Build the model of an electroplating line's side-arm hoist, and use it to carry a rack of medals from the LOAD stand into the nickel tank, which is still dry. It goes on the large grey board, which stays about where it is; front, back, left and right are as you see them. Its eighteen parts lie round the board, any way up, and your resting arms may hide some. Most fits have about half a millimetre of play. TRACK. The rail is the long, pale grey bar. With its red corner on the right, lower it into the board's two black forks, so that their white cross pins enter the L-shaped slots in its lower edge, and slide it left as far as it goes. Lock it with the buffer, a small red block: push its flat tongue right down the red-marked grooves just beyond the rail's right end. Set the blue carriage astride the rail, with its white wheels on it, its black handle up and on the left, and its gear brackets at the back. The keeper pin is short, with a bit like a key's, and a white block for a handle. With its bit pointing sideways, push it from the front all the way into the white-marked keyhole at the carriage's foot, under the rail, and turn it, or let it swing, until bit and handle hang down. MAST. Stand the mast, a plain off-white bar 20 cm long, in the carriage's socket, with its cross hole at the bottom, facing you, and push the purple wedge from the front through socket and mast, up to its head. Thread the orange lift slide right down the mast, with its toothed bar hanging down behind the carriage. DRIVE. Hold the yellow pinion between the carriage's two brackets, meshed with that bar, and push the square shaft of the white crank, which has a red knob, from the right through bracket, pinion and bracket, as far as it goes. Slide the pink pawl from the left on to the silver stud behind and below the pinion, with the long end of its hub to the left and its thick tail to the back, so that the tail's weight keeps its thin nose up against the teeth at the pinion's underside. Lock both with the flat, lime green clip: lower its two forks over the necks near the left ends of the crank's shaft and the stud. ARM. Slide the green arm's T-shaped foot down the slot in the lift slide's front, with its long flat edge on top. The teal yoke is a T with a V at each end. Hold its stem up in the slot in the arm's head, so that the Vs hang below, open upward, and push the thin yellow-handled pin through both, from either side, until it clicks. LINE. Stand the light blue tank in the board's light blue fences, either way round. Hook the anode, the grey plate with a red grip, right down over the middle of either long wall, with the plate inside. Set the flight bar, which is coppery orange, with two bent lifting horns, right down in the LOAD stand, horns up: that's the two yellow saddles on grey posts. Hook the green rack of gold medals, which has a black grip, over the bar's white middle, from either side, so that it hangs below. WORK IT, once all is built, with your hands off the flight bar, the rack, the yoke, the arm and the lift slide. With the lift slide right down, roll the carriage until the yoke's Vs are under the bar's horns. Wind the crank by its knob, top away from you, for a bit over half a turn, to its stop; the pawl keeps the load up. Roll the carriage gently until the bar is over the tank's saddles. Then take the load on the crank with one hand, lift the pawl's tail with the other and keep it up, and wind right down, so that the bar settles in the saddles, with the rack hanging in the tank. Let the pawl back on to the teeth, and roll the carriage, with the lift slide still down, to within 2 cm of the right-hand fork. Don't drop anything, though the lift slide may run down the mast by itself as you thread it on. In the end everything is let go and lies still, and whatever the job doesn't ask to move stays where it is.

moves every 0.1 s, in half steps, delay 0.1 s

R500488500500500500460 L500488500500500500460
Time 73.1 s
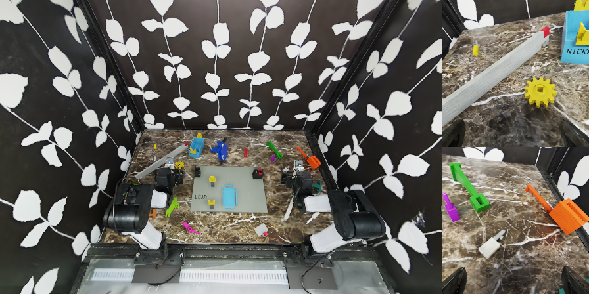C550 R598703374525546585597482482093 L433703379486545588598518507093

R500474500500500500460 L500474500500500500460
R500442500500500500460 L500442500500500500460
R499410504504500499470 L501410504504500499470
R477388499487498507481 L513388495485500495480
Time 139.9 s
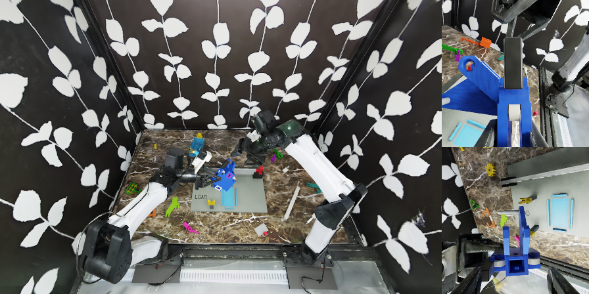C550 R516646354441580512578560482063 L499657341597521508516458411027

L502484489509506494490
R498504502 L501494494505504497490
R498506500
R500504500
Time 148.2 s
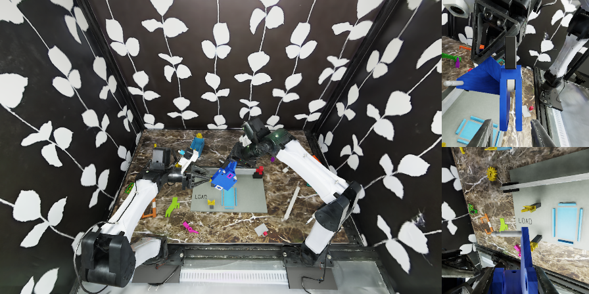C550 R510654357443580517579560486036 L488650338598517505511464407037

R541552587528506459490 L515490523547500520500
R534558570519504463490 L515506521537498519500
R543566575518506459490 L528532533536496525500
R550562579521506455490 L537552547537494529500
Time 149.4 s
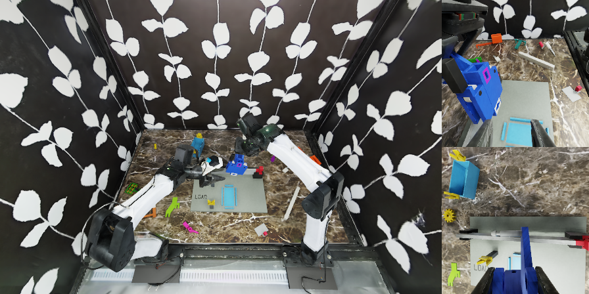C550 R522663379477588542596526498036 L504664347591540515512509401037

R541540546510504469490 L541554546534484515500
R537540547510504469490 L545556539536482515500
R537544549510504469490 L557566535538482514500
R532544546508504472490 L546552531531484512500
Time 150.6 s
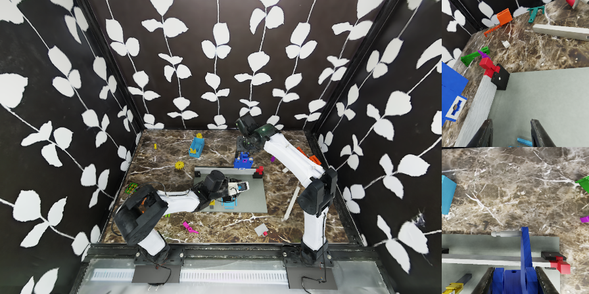C550 R528666387493586551600509500036 L525691346580544541520544412037

R525552519498506482490 L512504508519480492500
R523546522498506482490 L510498510517480492500
R523548522498506482490 L508498509515482493500
R523548520498504482490 L507502505515484493500
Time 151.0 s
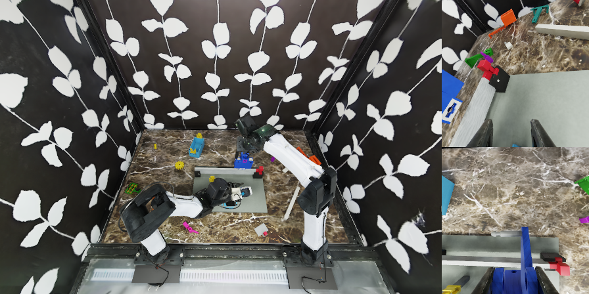C550 R529667387494586551600508499036 L528693345579540547525549417037

R523548520498504482490 L505506503513486495500
R523548520498504482490 L505506503511486496500
R524548517499506484490 L502500508509488496500
R524548517499506484490 L500498508507488494500
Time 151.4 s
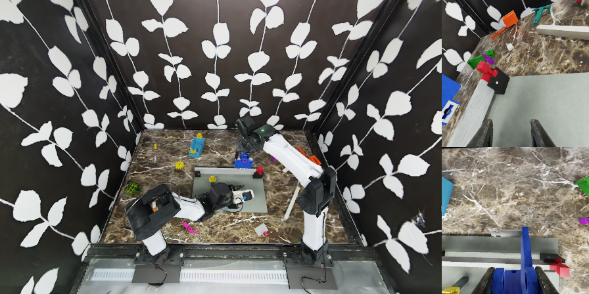C550 R529667388494586551600507500036 L529694343578538550527552419037

R524546517497506484490 L496500511505490497500
R522540518499506484490 L497502507505492497500
R522538518499506484490 L497504507503492497500
R520534516499504486490 L497504507504492499500
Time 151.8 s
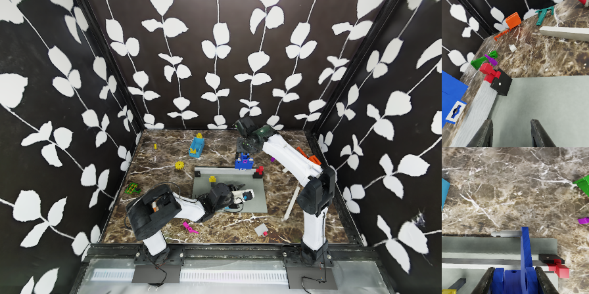C550 R529669388496586551600505499036 L529693344578536552529553420037

R514528509498502490490 L497504505504494499500
R509514502499500494490 L499498504
hold
hold
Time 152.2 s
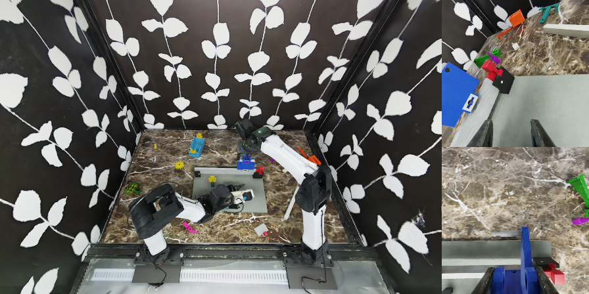C550 R532673390502586550600500497036 L529694344576535555531554422037

hold
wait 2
R498502498
R500504500
R500508500
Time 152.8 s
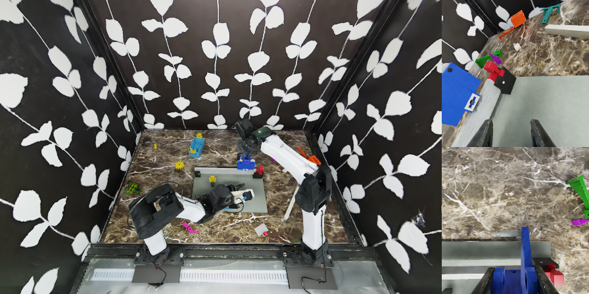C550 R532673390502586551600499497036 L529693345576534555532555422037

R500508500498500500490
R500504500
hold
hold
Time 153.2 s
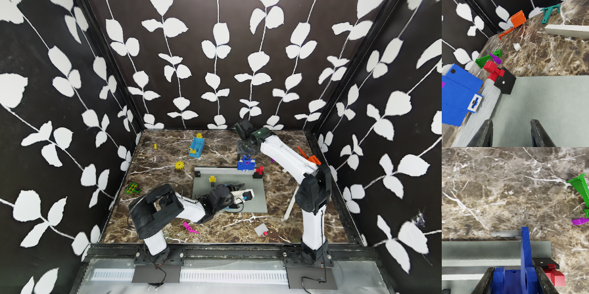C550 R532674390502586550600499498036 L529693345576534555532555422037

hold
R498504502
R498506502
R498508502
R498510500
R498514500
R500514500
R498510500
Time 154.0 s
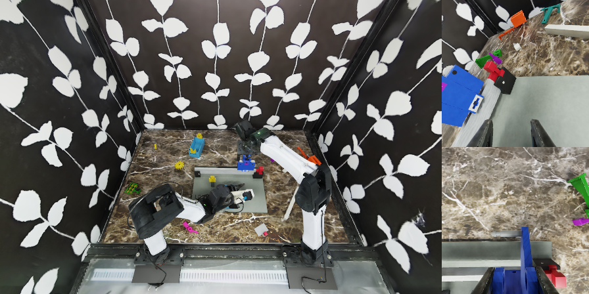C550 R532675390502586550600499498036 L529693345576534555532555422037

R498506500
R498504500
R498506500
R500506500
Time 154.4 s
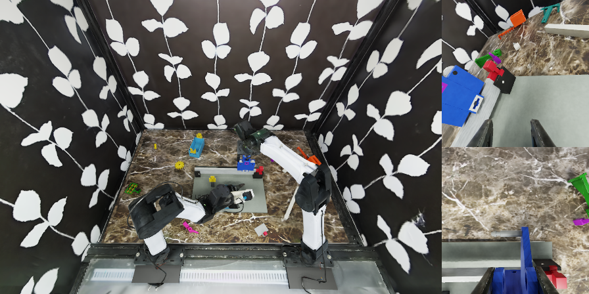C550 R532676390502586550600499498036 L529694345576534555532554422037

R500504500
hold
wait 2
R498510498498500502506
R498520498
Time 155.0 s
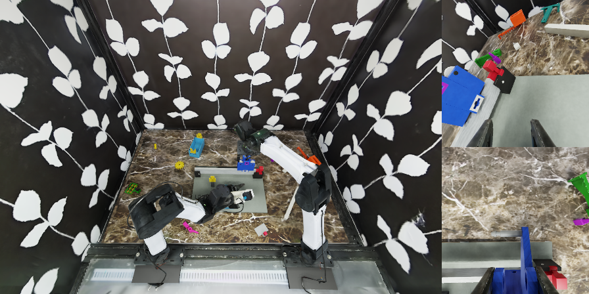C550 R532676390502586550600499497036 L529694345576534555532554422037

R498526498
R498524500
R498520500
R498520500
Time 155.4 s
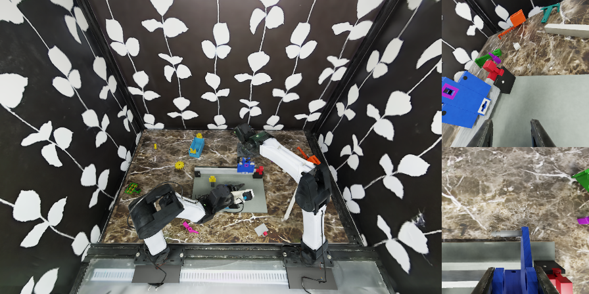C550 R532681390502587549600499497036 L529694345576534555532554422037

R498518500
R498518500
R496516501
R496516501
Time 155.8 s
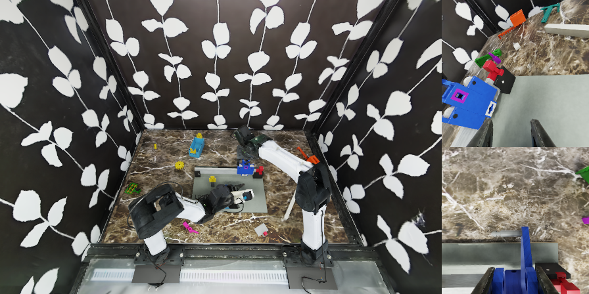C550 R532686390502587549600499497036 L529694345576534555532554422037

R496508501
R496508501
R498510500
R498512500
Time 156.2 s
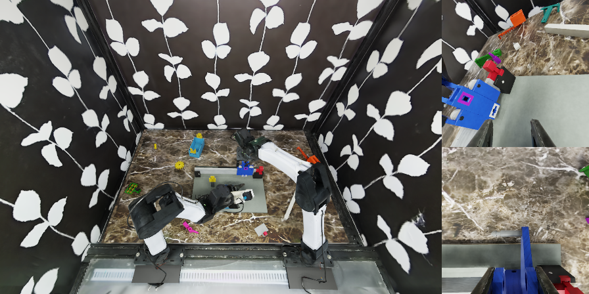C550 R532688390502587549600499497036 L529694345576534555532554422037

R500512498500500500500
R501512494498500498500
R501514494
R501512494
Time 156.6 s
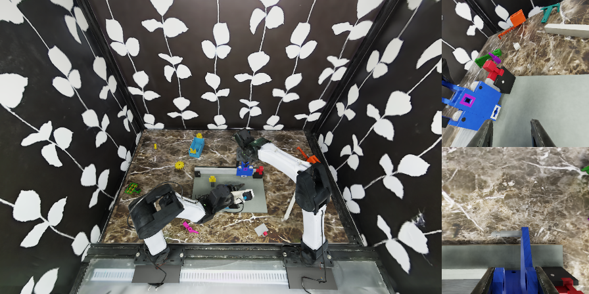C550 R532689390501587550600500498036 L529694345576534555532554422037

R501512494
R503512493
R503512493
R503512493
R503512493
R503512493
R502512491
R505510493
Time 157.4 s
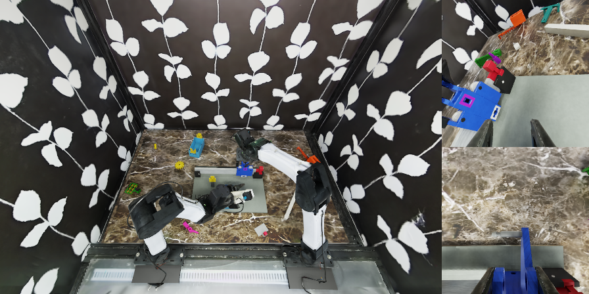C550 R532689390501587550600500498036 L529694345576534555532554422037

R505510493
R505510493
R505510493
R505510493
R503504497498500498490
R500498500502500500490
R500498500502500500514
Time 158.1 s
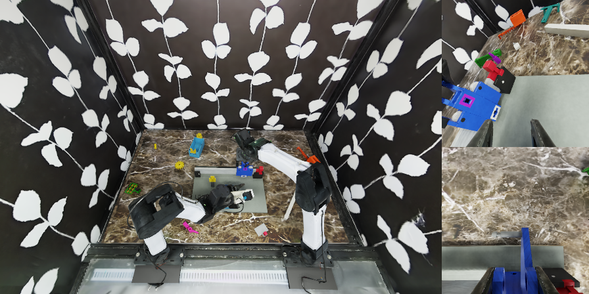C550 R532689391501586550600500498036 L529694345576534555532554422037

R500498500502500500510
R500496502502500500506
R499490504
R501492504
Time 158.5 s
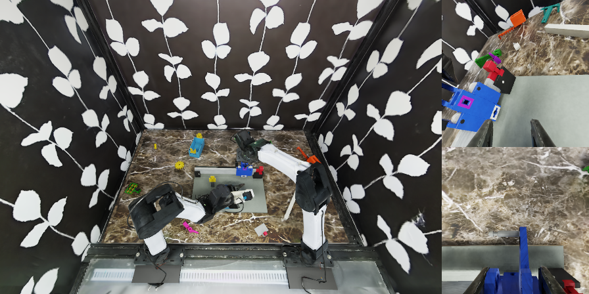C550 R532690390501587550600500498046 L529694345576534555532554422037

R501492504
R500486500
R497480495
R498474492
R500470490
R499464486
R499458484
R500452480
R499448478
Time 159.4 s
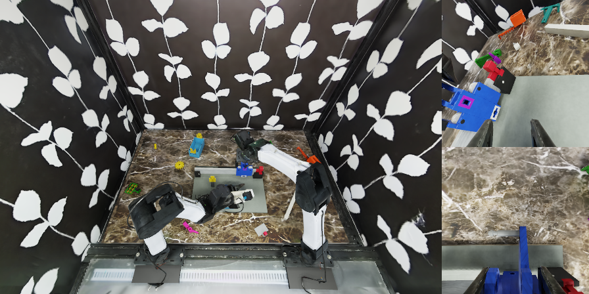C550 R532690390502587550600499498045 L529694345576534555532554422037

R496438474
R496430470
R496430474
R494434483506500507500
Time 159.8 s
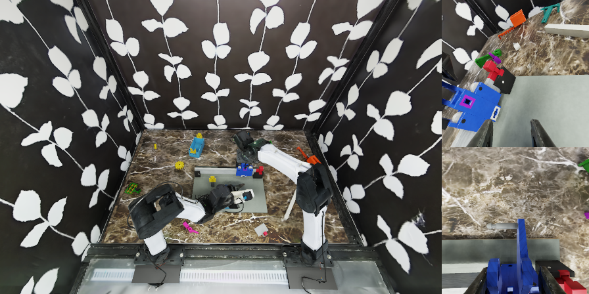C550 R532689387504588548600497498045 L529694345576534555532554422037

R495444497508500507500
R495450503508500507500
R495450503510500508500
R493452506510500508500
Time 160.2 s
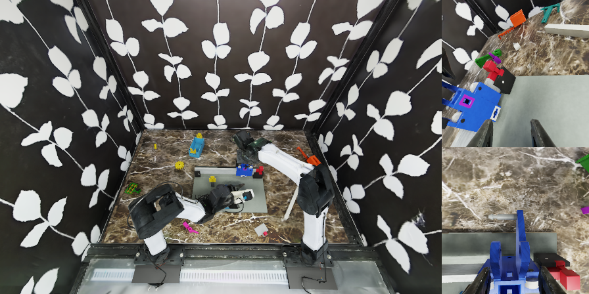C550 R533687385504588547600497498045 L529694345576534555532554422037

R495458503510500506500
R495468503507500505500
R496484501
hold
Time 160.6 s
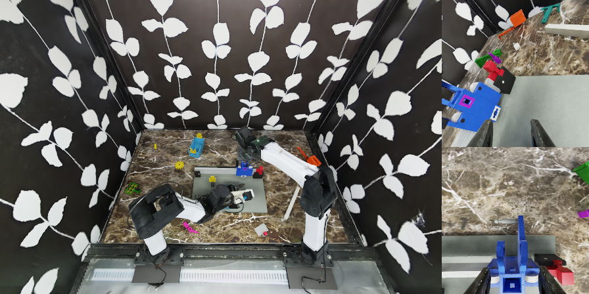C550 R532681386501586551600500497045 L529694345576534555532554422037

R500506498
R500506500
R500504500
R500504502
R500504502
R500504502
R500504502
R498504500
R498504500
R501494496
R502484491498500500500
R522470487492508502500
R540458485488516503500
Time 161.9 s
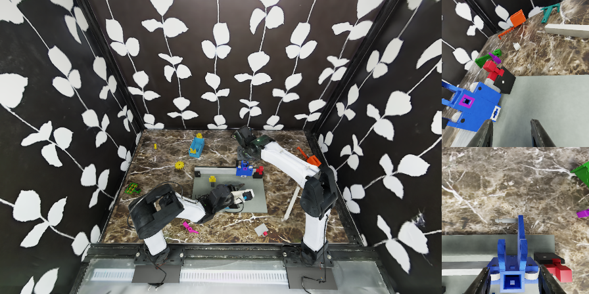C550 R532679385502586550600499497045 L529694345576534555532554422037

R575470496481528506500
R605492504473538508500
R631522511463546510500
R633544510459548511500
